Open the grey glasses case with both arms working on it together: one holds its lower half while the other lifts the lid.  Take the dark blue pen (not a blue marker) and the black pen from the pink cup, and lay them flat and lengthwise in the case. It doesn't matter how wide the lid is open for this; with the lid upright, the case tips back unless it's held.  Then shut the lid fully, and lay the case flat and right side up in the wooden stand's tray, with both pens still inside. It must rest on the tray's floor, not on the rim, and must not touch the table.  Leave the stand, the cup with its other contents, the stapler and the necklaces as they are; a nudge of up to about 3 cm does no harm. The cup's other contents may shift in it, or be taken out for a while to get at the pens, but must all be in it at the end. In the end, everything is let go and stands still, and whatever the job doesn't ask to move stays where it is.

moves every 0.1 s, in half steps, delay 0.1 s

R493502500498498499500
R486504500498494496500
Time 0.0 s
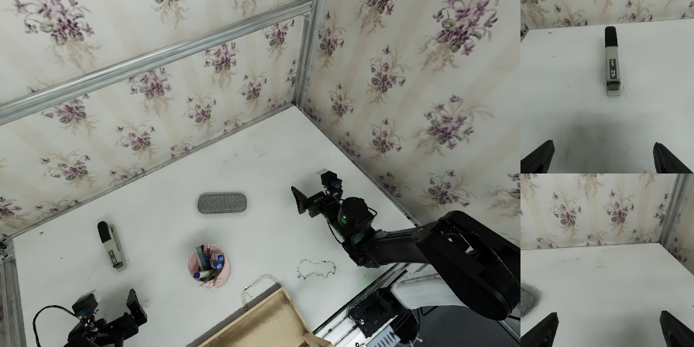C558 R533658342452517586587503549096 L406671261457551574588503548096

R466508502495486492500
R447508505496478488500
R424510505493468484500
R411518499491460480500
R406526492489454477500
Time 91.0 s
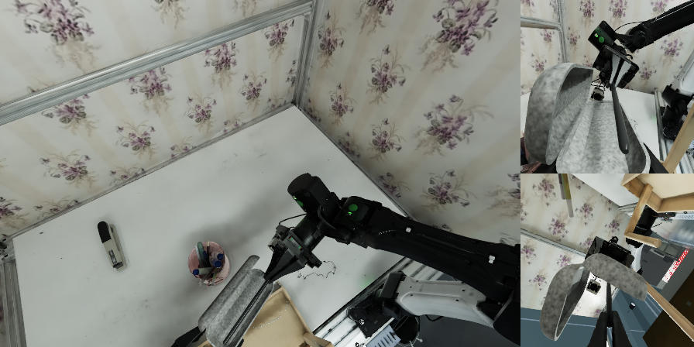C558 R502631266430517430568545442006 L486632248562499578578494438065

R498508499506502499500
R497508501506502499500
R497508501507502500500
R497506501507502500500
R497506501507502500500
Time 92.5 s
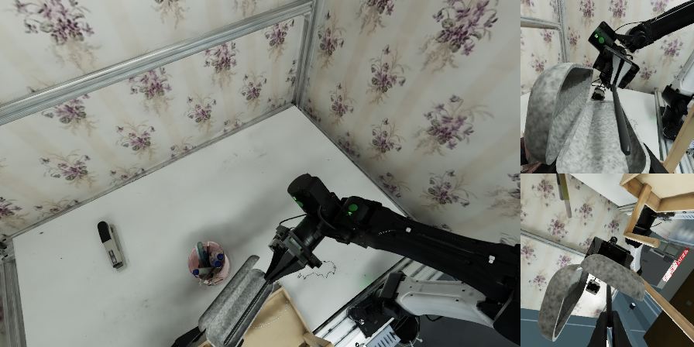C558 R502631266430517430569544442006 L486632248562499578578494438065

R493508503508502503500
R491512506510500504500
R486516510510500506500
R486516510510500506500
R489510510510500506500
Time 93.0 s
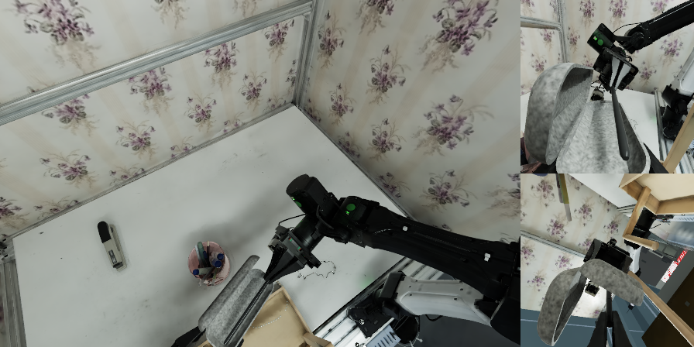C558 R501633266431518430569545443006 L486632248562499578578494438065

R491504506510500506500
R491502506509500505500
R492502505507500504515
R492500505507500504515
R493500503505500503510
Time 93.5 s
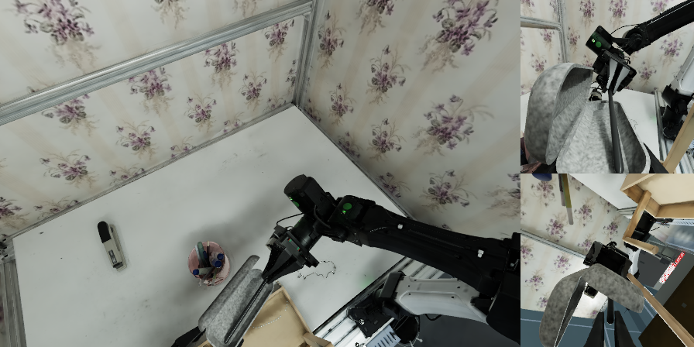C558 R501634266431518430569547444015 L486632248562499578578494438065

R493500503
R493500503
R495500504
R493500503
R495500504
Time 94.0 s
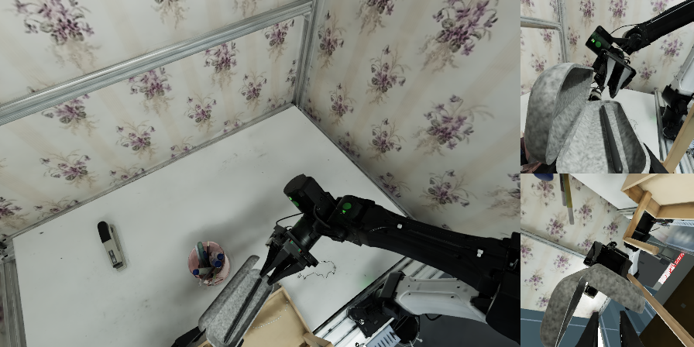C558 R501634267431518430568548445020 L486632248562499578578494438065

R499502509504502500500
R501502517504504500500
R509500534506508501500
R516502550509512501500
R518500563518512502500
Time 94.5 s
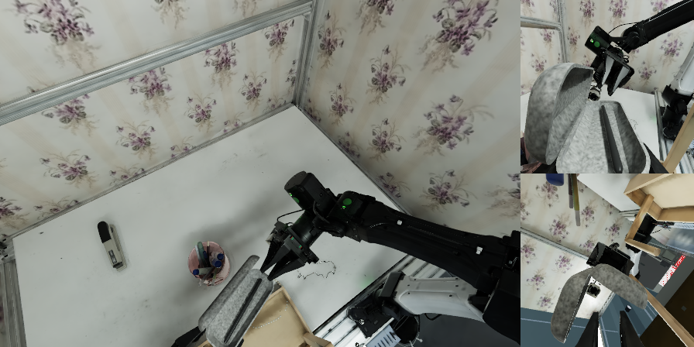C558 R501633270429518432567549444020 L486632248562499578578494438065

R517500564525510501500
R505508553536502499500
R496518540545494495500
R485526524552488492500
R480532518555484491500
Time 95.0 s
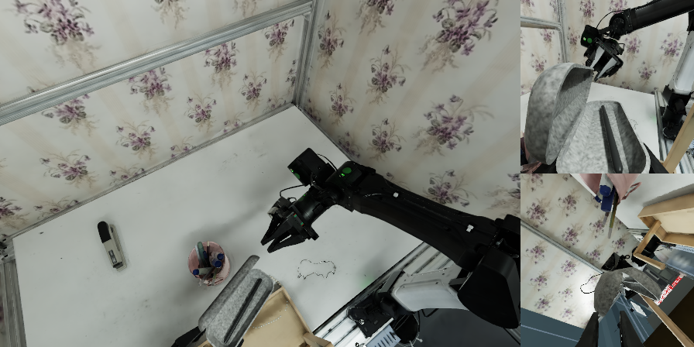C558 R500631283425527439562561451020 L486632248562499578578494438065

R473534509556482490500
R467534508556480490500
R464534508556480490500
R463532510555482491500
R462530512555482491500
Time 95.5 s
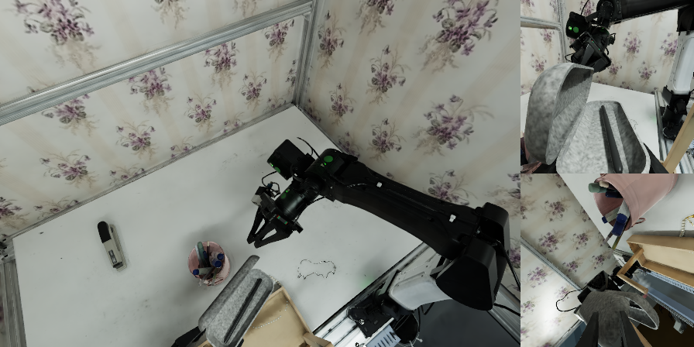C558 R493633285433547443567572481020 L486632248562499578578494438065

R462526512555480491500
R460518511556480490495
R464514506557478488495
R469518504555478487495
R474526508554478484500
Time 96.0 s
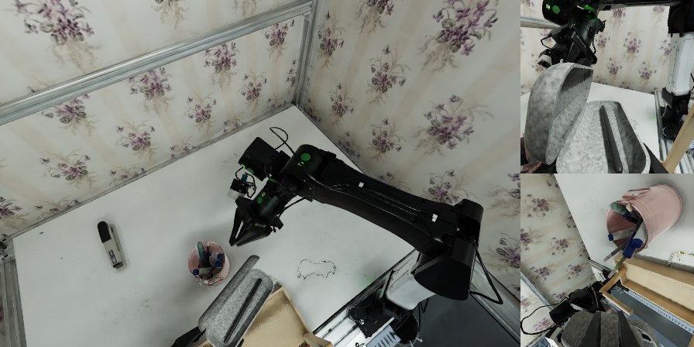C558 R483632285441564451567573514015 L486632248562499578578494438065

R477538514554480484500
R477546519554480484500
R477548521554478484500
R475546525556476485500
R473548525557476488500
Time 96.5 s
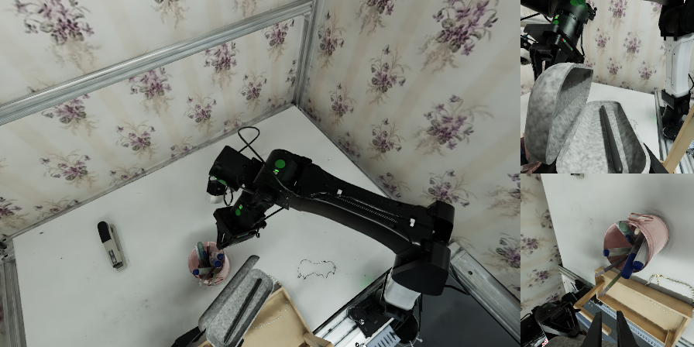C558 R476636285451580464566561544014 L486632248562499578578494438065

R473552525557476488500
R471558524552478488500
R466558524549480490500
R471552524540484492500
R474544524533490497500
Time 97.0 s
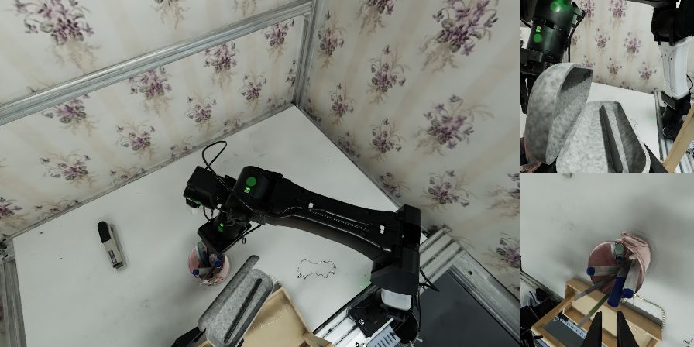C558 R471645286461590479560542569014 L486632248562499578578494438065

R476534523526494500500
R477530521521496501500
R482532517517498499500
R485538512514500497500
R489538510512500496500
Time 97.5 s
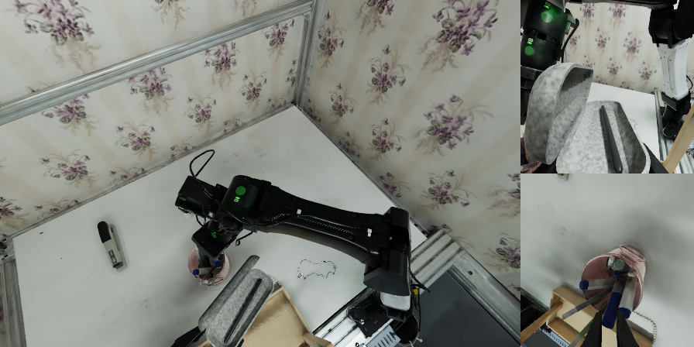C558 R467648287461591486556535575014 L486632248562499578578494438065

R490540508509500496500
R492538509509500496500
R494538510508502495500
R495536509508502495500
R495532509508502495500
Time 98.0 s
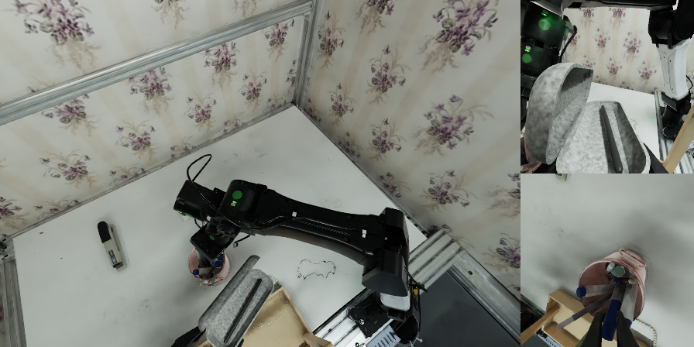C558 R466651287461591487555535576014 L486632248562499578578494438065

R497530508508502495500
R499526509508502495500
R499526509508502495500
R499524509508502495500
R499524509508502495500
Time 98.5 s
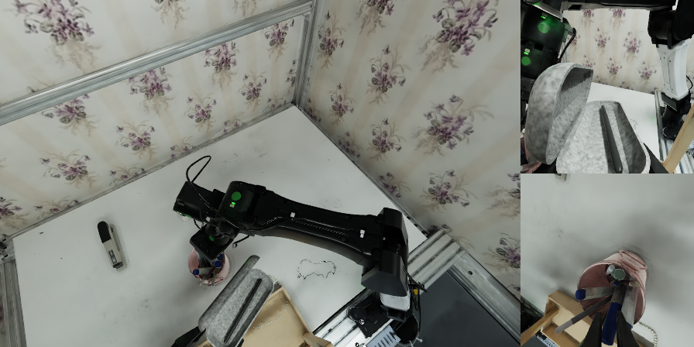C558 R465652287461591487555534576014 L486632248562499578578494438065

R500524507508502495500
R500524507508502495500
R500524507508502495500
R502524508508502495500
R502524508508502495500
R500518507506502494500
R497512508505502496500
R499512506
R499508506
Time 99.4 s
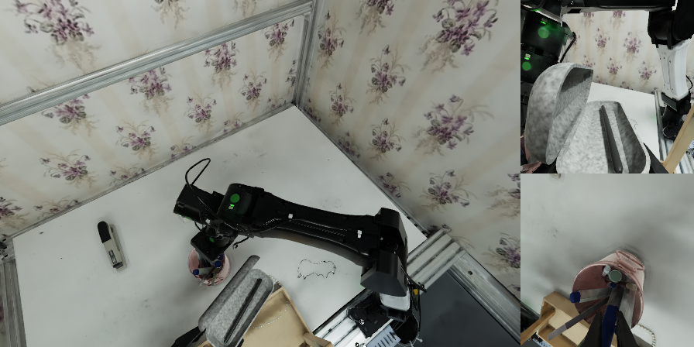C558 R466654287462592488556533576014 L486632248562499578578494438065

R499504506
R499504506
R499504506
R499504506
R497504505
R498502503
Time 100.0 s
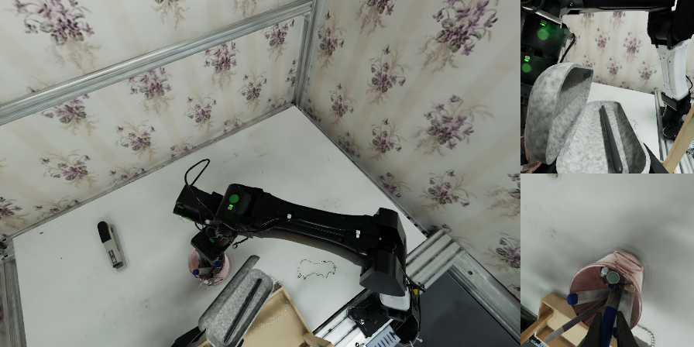C558 R466655288463592489556531576014 L486632248562499578578494438065

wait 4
R497498501
R497502501501498503500
R496508502
R494512501
R494518501499496502500
